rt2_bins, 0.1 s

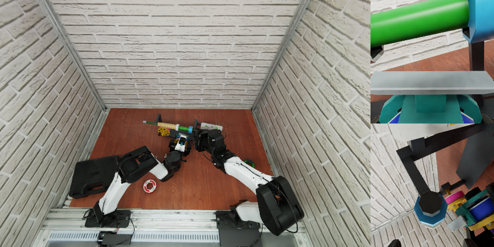R 365 -111 197, 79 49 -37, -48 10 -87, 55. L 399 -37 97, 98 -20 -3, -20 -96 -20, 79. Camera -112 -58 881, 63 0 -78, 1 -100 0

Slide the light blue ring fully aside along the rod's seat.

0 128 128 128 128 128 128 101 132 128 128 128 128 128 67
